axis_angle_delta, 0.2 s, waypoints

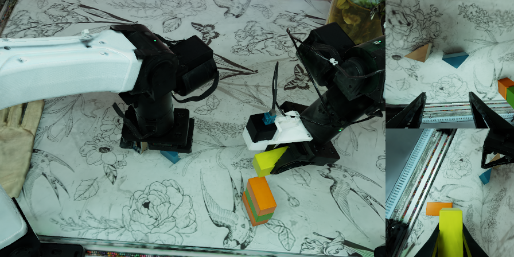R 157 -106 139, -20 51 -83, 94 35 -1, 29. L 194 87 90, 2 -1 -100, -3 -100 1, 73. Camera -158 12 701, 55 3 -83, 6 -100 1

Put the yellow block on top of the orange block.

right position: -1.1 -1.6 0.2; rotation: 0.05 -0.53 -0.85 1.1; gripper: 0.0
left position: 2.1 -0.6 -0.4; rotation: 0.04 0.30 0.95 3.7; gripper: 7.3
